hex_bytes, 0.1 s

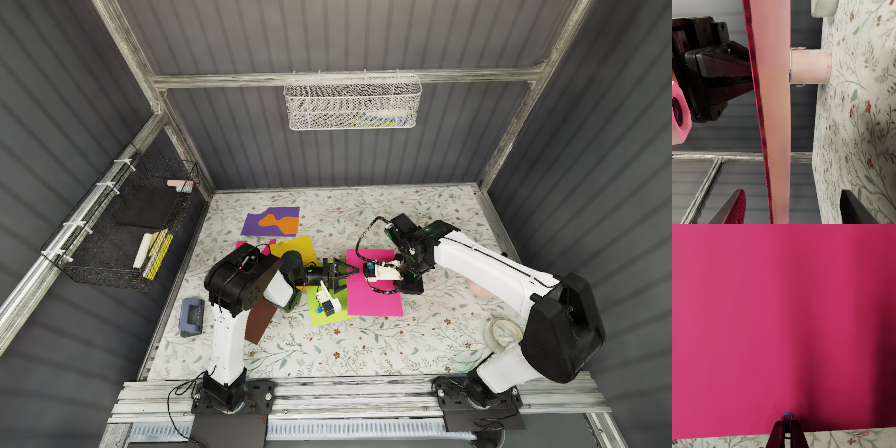R 152 699 323, -15 99 1, 8 0 100, 5. L 30 714 367, 100 1 1, -1 100 -2, 56. Camera 821, -2 79 62, 100 3 0

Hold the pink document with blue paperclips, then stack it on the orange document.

800800800800800800FE5800800800800800800656
